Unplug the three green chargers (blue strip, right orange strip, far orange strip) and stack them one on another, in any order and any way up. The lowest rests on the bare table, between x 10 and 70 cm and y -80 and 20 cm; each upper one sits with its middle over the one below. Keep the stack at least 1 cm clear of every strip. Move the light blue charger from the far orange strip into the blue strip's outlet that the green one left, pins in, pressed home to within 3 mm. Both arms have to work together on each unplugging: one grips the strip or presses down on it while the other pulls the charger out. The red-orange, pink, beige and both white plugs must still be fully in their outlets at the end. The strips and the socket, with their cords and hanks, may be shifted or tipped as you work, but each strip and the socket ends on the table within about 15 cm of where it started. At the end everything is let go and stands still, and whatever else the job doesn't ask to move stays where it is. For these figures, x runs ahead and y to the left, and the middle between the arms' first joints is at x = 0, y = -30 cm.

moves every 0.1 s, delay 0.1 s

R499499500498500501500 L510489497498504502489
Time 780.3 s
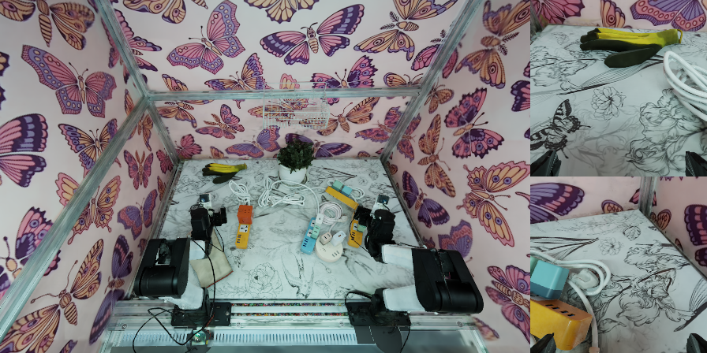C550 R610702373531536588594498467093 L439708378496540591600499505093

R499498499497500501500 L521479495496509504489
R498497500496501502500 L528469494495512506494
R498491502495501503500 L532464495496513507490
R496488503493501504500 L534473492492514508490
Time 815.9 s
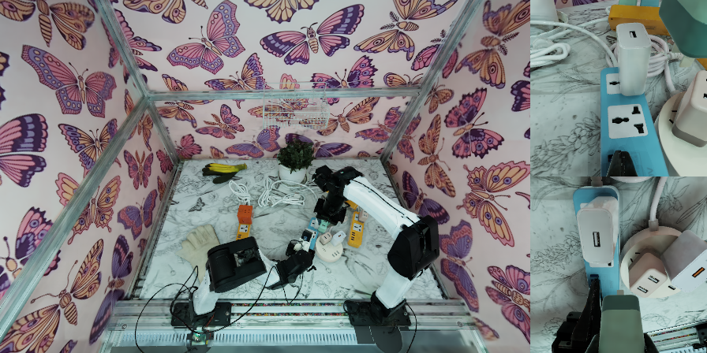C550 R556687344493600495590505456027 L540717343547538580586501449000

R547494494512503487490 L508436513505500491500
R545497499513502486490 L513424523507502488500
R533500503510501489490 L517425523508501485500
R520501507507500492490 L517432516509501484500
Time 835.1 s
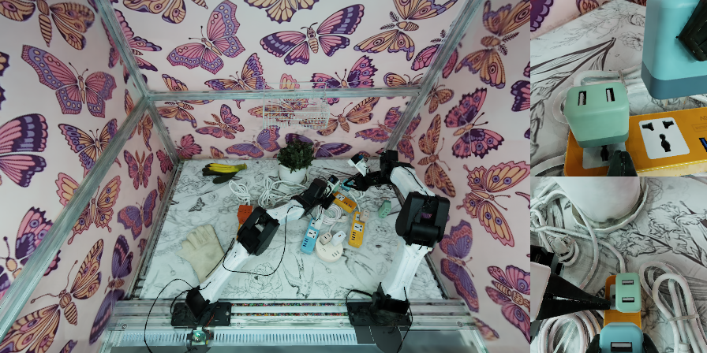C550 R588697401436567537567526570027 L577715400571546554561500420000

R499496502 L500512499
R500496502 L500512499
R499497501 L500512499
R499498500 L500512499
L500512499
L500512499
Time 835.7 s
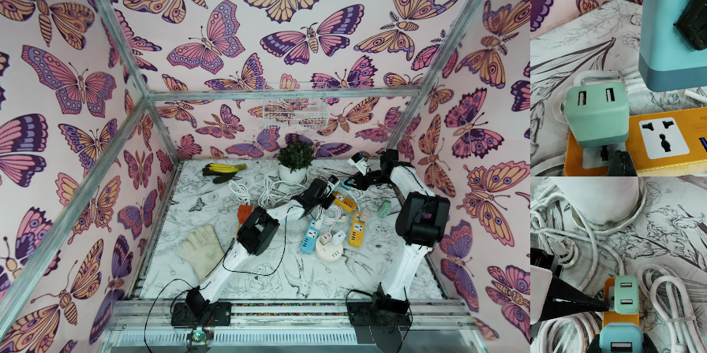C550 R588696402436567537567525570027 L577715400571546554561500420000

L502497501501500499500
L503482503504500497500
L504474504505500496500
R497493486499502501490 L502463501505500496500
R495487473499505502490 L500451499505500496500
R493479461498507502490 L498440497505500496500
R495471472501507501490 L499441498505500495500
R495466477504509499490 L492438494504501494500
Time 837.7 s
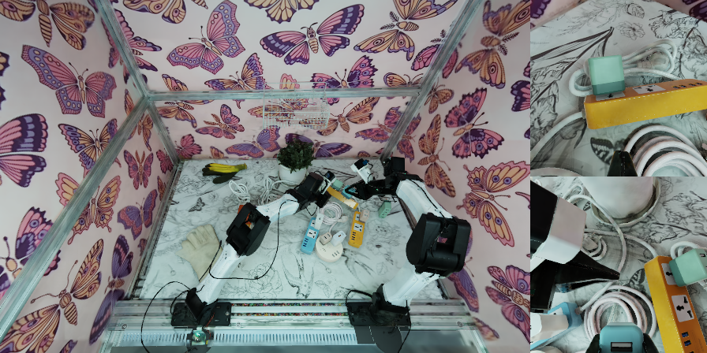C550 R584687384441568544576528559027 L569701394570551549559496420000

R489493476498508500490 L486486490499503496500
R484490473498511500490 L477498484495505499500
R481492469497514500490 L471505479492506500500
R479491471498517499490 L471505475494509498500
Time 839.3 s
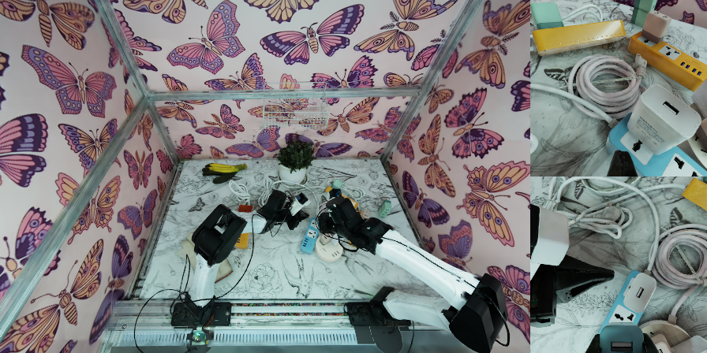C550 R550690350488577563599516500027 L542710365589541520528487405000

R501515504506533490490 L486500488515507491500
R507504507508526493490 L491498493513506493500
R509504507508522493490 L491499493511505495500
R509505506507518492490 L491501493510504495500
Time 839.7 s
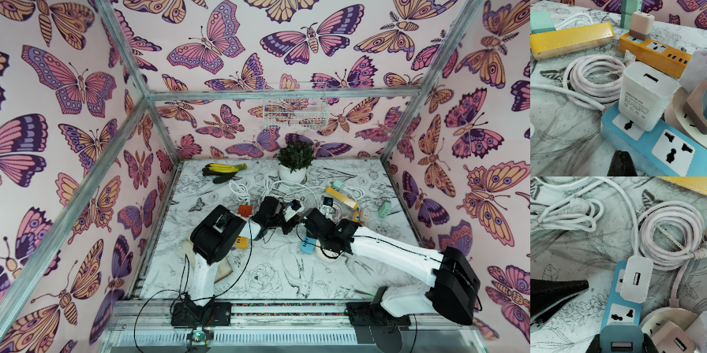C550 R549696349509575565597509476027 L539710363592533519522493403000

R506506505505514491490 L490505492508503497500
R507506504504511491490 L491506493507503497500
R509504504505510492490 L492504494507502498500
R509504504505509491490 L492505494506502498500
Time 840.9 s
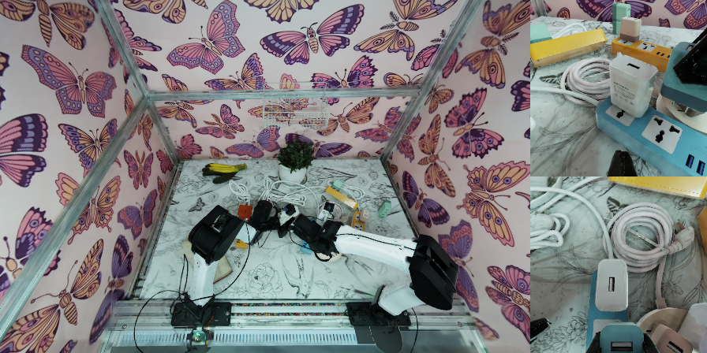C550 R551701350525571566591505459027 L535711359594529518519498402000

R504500503502501493490 L496505498
R504500502501500493490 L497505498
R502498502501500496490 L498504498
R501497502 L499503499
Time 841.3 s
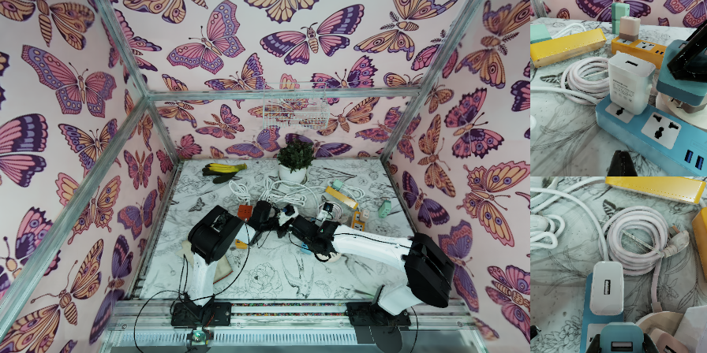C550 R553701350530569566591500459027 L534711359594529518518500402000

R500497501 L500504499
L500504500
L500504500
L500504500
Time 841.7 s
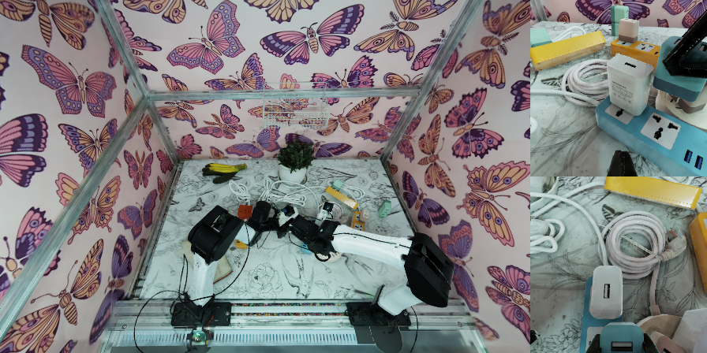C550 R553700351530568567591500459027 L534711359594528518518501402000

L500505500
L500504500
L500504500
L500504500
R495504501 L500504500
R492507501499500501490 L500503500
R490509502
R490509502499501502490
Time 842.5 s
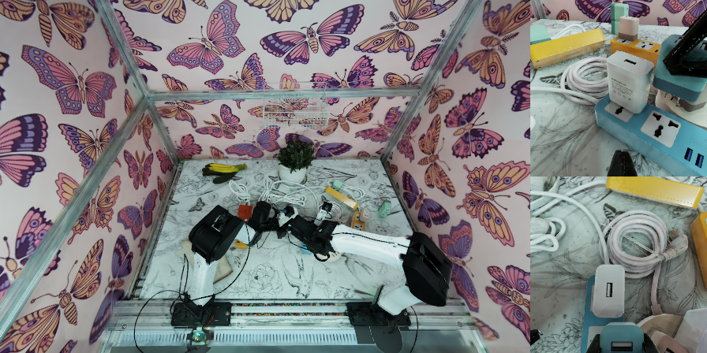C550 R551702351531568566591498459027 L534712359594528517518501402000

R493507501500502503490
R494507501500502503490
R496509501500501503490
R497511502
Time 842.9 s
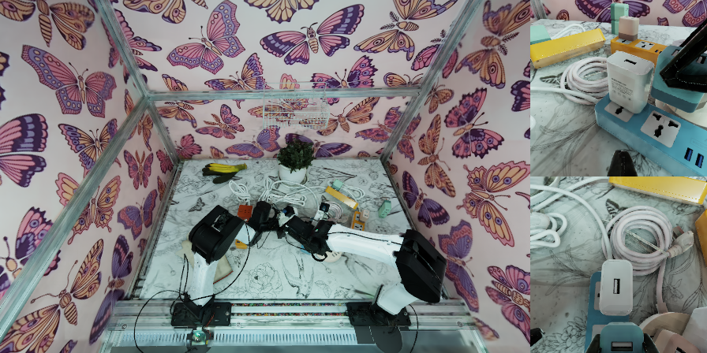C550 R550703351531569566591498459027 L534712359594528517518501402000

R498511501
R499511500
R501511499
R503511498
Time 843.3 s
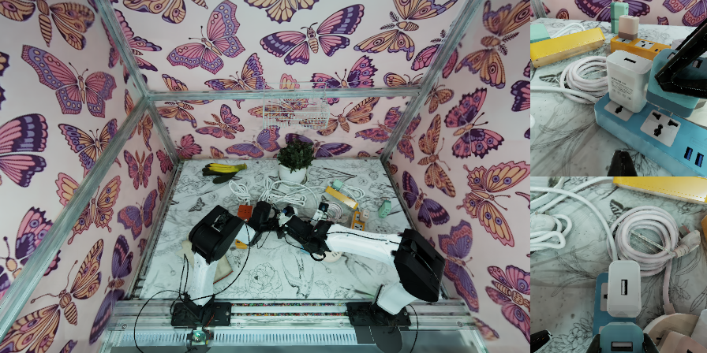C550 R549703352530568567591501459027 L534712359594529517518500402000

R503511497
R503511497
R503509497
R501506498
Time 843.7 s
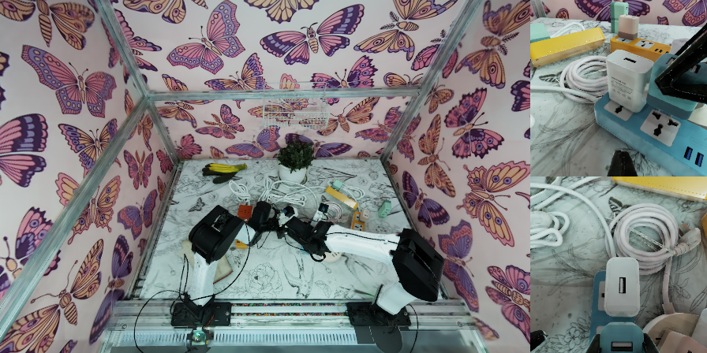C550 R550705351530568566591499459027 L534712359594529517518500402000

R500503499
hold
hold
hold
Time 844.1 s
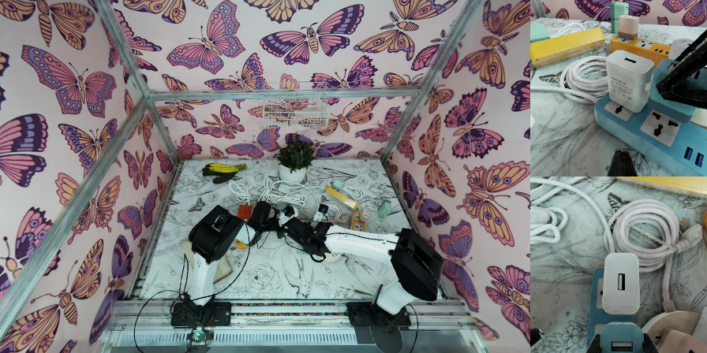C550 R549706351530569566591500459027 L534712359594529517518500402000

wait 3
R501501501
hold
R501504501
R500506501
R500508501
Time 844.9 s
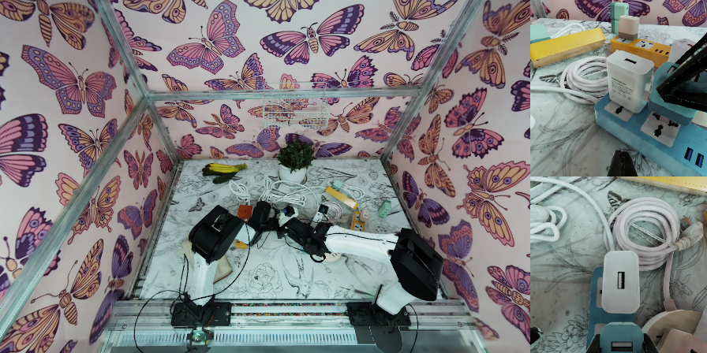C550 R550707351530569566591500459027 L534712359594529517518500402000

R500506502
R500504501
hold
hold
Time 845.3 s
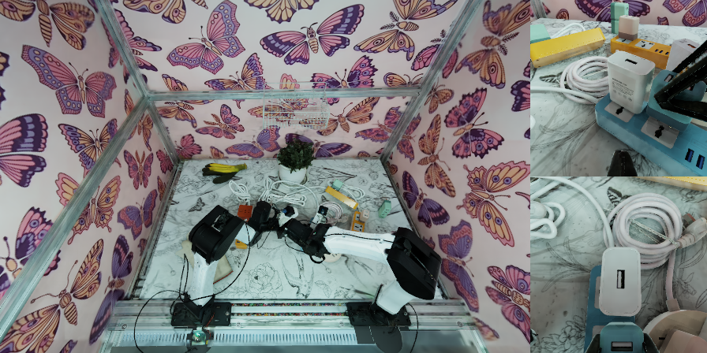C550 R549708351530569566591500459027 L534712359594529517518500402000

hold
R500503501
R500506501
R501508499
R501509498498500499490
R501508497
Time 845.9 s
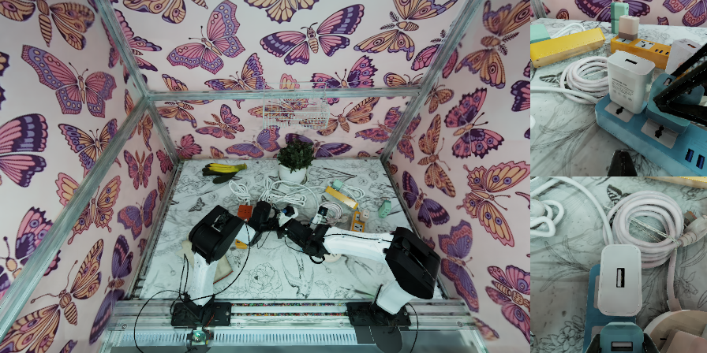C550 R550710351529569566591501459027 L534712359594529517518500402000

R501510496497500499490
R501513495496499499490
R502513495495499499490
R501512495496499499490
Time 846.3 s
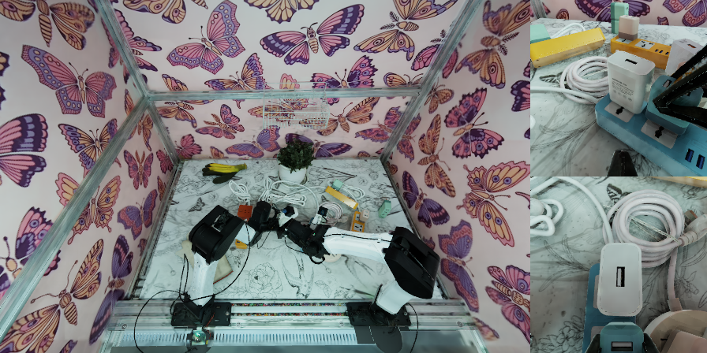C550 R550711351529569566591500459027 L534712359594529517518500402000

R501508496496499499490
R501508496496500499490
R501508496496500499490
R501508496496500499490
R501508496496500499490
R501508496496500499490
R501508496496500499490
R501508496496500499490
R501508496496500500490
R501508496497500500490
R501508496497500500490
R501508496496500499490
R500504498498500500490
R500500500500500500490
R500500500500500500514
R500500500500500500509
R500501499500500500508
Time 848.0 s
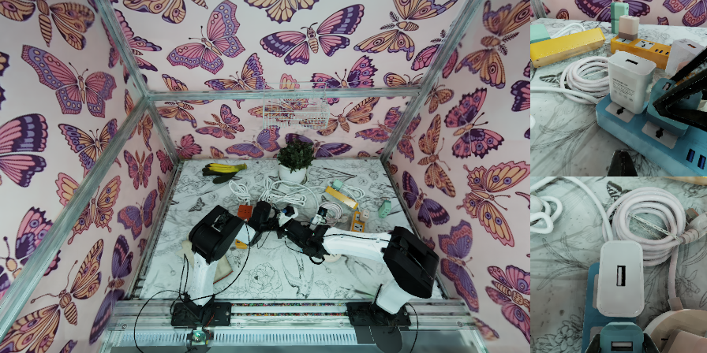C550 R549711351529570565591500459037 L534712359594529517518500402000

R501498500
R501497501
R501497501
R500482505505501500500
R500467509509502501500
R499455512512502501500
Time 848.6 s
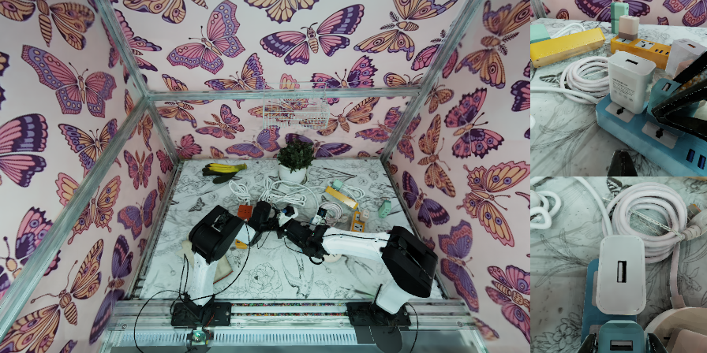C550 R549711351530570565591499459036 L534712359594529517518500402000

R500442511511502502500
R500436509509502502500
R502450505507501501500
R509455508505499499500
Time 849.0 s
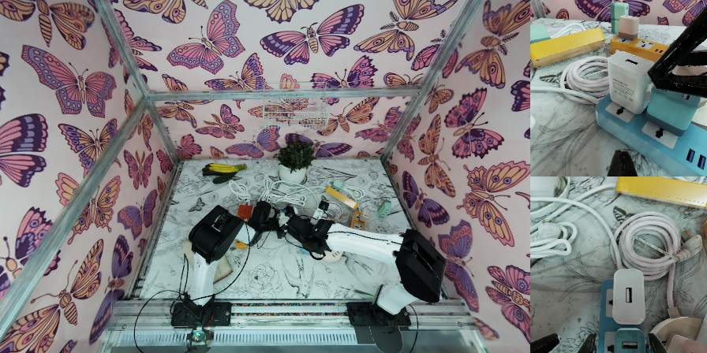C550 R548697354528566570591505458036 L534712359594529517518500402000

R516458512503497497500
R518452518503495497500
R520453525504489500500
R522461527504483501500
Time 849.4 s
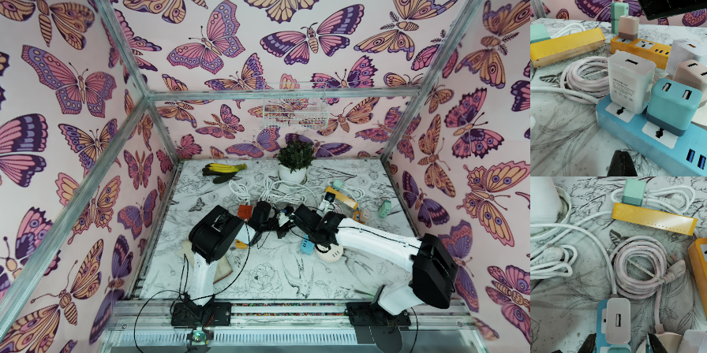C550 R555688358529565570591502460036 L534712359594529517518500402000

R516472523503483501500
R513483526503478500500
R510488531504474501500
R505490525504478502500
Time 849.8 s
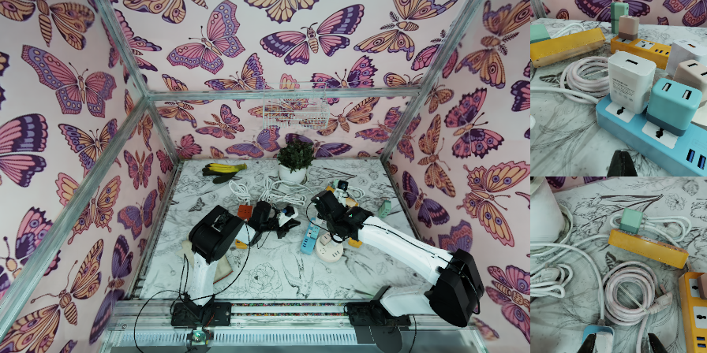C550 R565685364520566573596502472036 L534712359594529517518500402000

R503485526506478503500 L509494510499496500500
R497483528508476504500 L518487520498491501500
R501486527508476504500 L523483525497489502500
R506487528508476504500 L526486525495488503500
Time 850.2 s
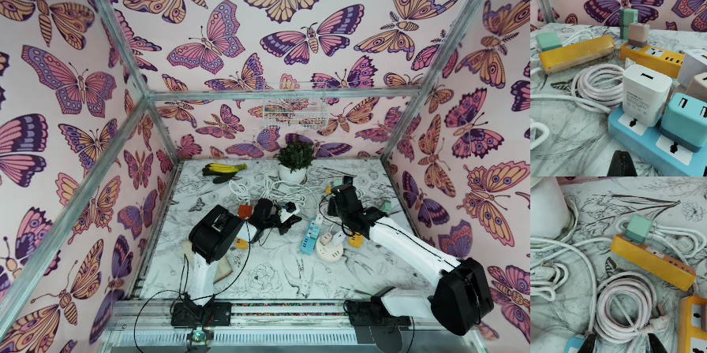C550 R572687371509567573599503486036 L538707365593527523524502403000

R502485528509474504500 L526491525493487505500
R500484528509473505500 L524493526493486505500
R500487528509473505500 L524497527493486505500
R499492528507472504500 L524502527492486506500
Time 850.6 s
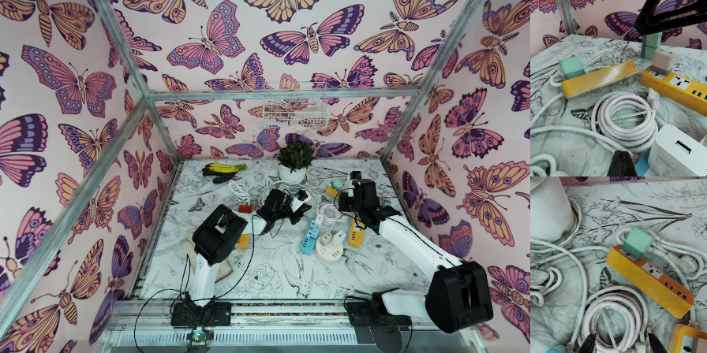C550 R579688377494567574600507502036 L548699374590528533534502406000

R498492528507472504500 L523505527492486506500
R499487529509472505504 L524505529492486505500
R499480532511471506500 L525505529493486505500
R500478531512472506500 L525506529494487504500
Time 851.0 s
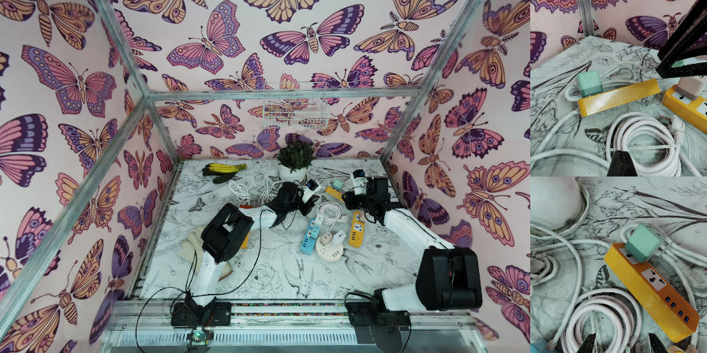C550 R585693383477569569597512521039 L557695383585531543545499411000

R501479531512472506500 L525510529494487504500
R502483528511472506500 L525512530495487504500
R503485526510473506500 L524514530495488504500
R504486524509473506500 L524518531496488504500
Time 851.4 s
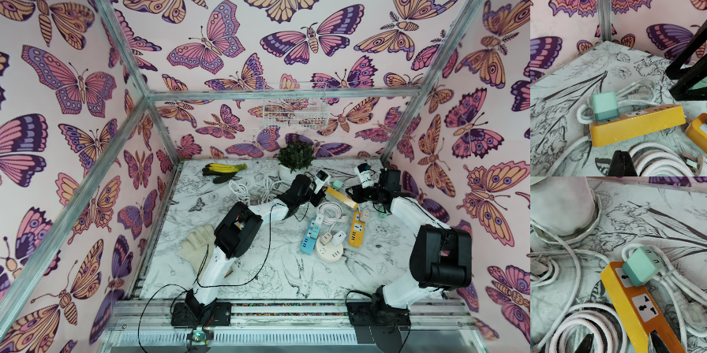C550 R590694392460564565590517539039 L566694394580532552555499416000

R504487522508473506500 L523521530496488504500
R504487520508475507500 L521523528497489504500
R499487512507480506500 L514523518496492504500
R497488508506482506500 L510524514497493503500
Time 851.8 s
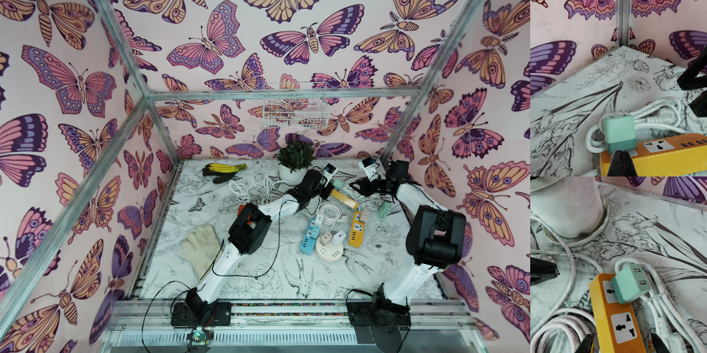C550 R596694399446561559581519555039 L574696404574532559562500422000

R497487507506484506500 L508522512497494503500
R500486511506485506500 L510519512498495502500
R502488509506487506500 L509519509498496502500
R500489506505489506500 L508519506498497502500
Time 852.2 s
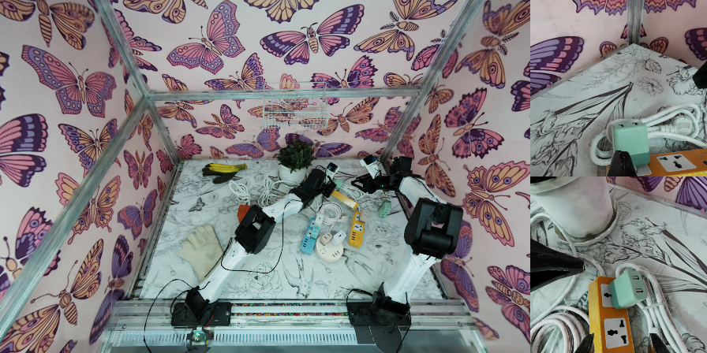C550 R597694402438558553574521564039 L577699409571533563566500425000

R497489504505490506500 L507518504498497502500
R497488505505491505500 L507516503498497502500
R498487506505491505500 L507515503498497502500
R499488507505492505500 L507515503498498501500
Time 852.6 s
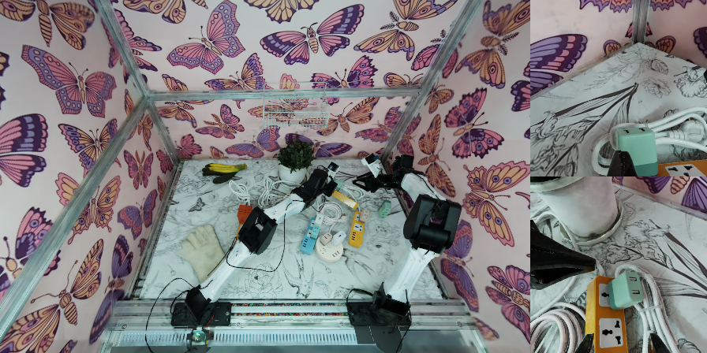C550 R598694403434557550570522568039 L578701411569533564568500427000

R499489505504493505500 L506516502498498501500
R497490503504494505500 L504516500498498502500
R496489502504495505500 L503515498498499502500
R496488502504496504500 L502512497
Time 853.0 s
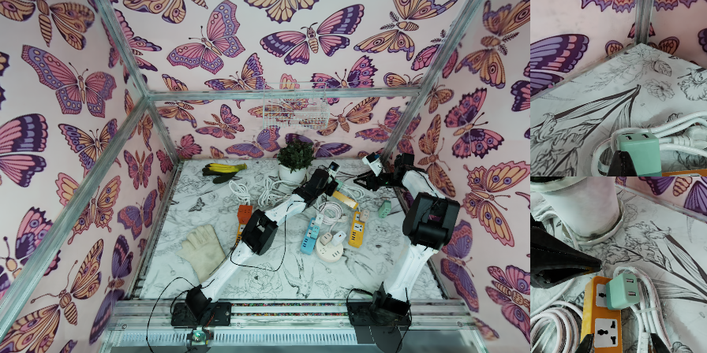C550 R599694404432556548568523570039 L579703412568533565569500427000

R496488503505496504500 L503509497
R497488504505497504500 L503509497
R497490503504497504500 L503509497
R498494502503498503500 L503508497
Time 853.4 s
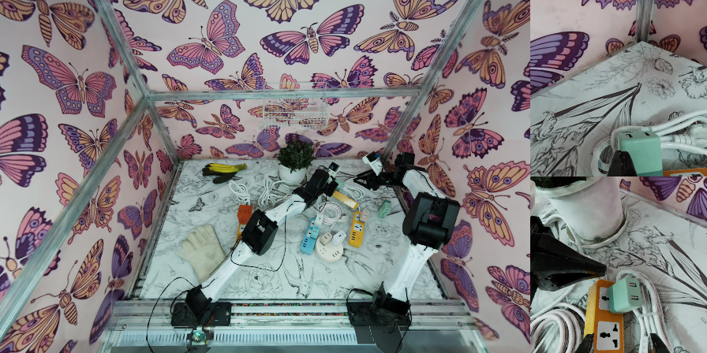C550 R598692404430553548566522572039 L579703412568533565569501427000

R499497501 L502507497
L501503498
hold
hold
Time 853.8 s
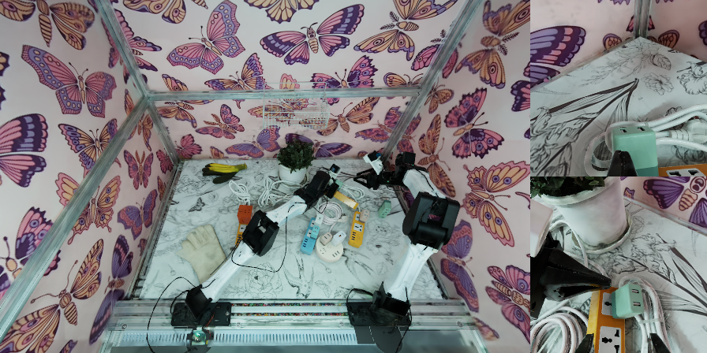C550 R598691405428551548564522573039 L580705411568534565569500427000

hold
L498510501499499502500
L497519500497499503500
L496530499495500505500
L495539497493500507500
R499504500 L494543495492500508500
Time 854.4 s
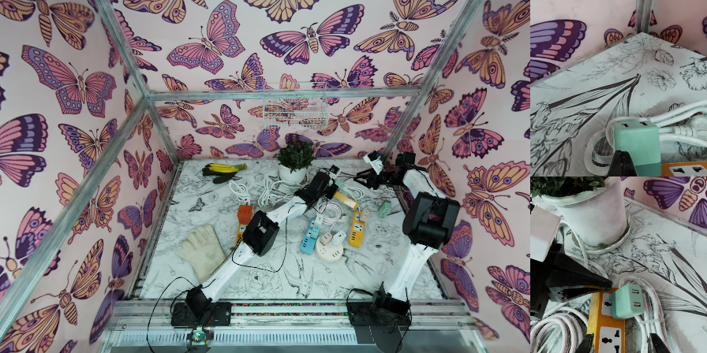C550 R598691405428551548564522573039 L579710411567538564569500428000

R497507499 L493542495492500508500
R494512497 L493540495492500508500
R490517495 L493540495492500508500
R486519496500501501500 L491540492492502509500
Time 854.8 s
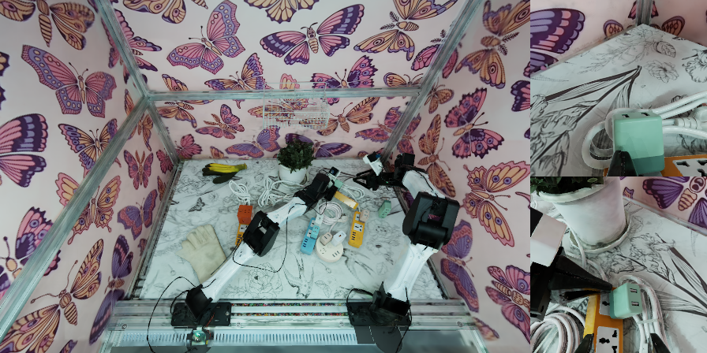C550 R598694404428551548564522573039 L579711411567538564569500428000

R484518499 L488541489491503509500
R485508501 L488541489491503509500
R484499506503501499500 L487540486490504510500
R484495509504501499500 L488539485490505511500
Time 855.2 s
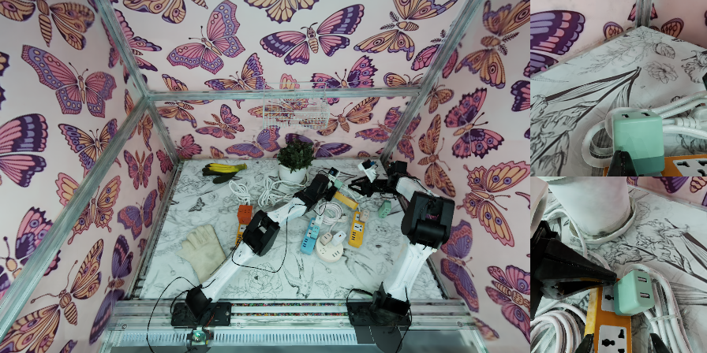C550 R594701403427550547564524573039 L579711411567537564569500428000

R484497508 L487538484490505511500
R487497505 L488537486490505511500
R489497504500502498500 L488534487491505510500
R491498503499502497500 L488531487492505509500
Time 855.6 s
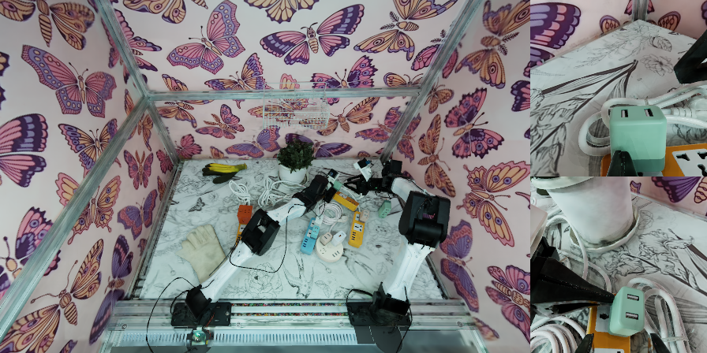C550 R590701406427548548564523574039 L578712409568539562568500426000

R489499502499502497500 L487529487492505509500
R488499501499501497500 L487527487493505508500
R489498501499501497500 L489526489494504508500
R489499501499502497500 L490525491494504508500
